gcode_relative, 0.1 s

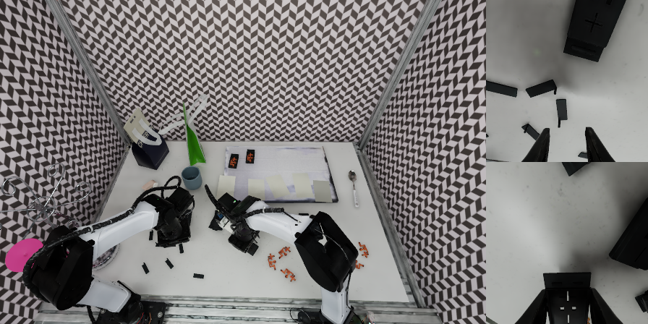R 226 -30 43, 3 4 -100, 86 -52 0, 38. L 215 194 51, 1 -2 -100, 34 -94 3, 37. Camera -102 -61 881, 64 5 -77, 6 -100 -2

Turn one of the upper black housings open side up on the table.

T1 G91 G1 X-0.2 Y-0.4 Z-2.6 A0.2 B0.0 C0.0 S35.0
T2 G91 G1 X-0.7 Y-0.1 Z0.2 A0.1 B0.1 C-0.1 S35.7
